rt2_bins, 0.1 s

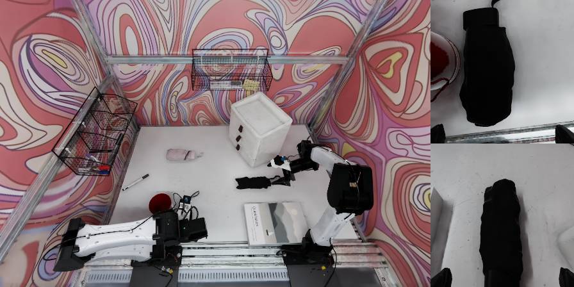R 318 -204 110, 2 79 -61, 100 2 7, 88. L 93 196 103, 42 3 -91, -17 -98 -11, 88. Camera -131 68 882, 64 0 -77, -1 -100 0

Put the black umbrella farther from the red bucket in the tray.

0 128 128 128 128 128 128 0 128 128 128 127 128 128 0
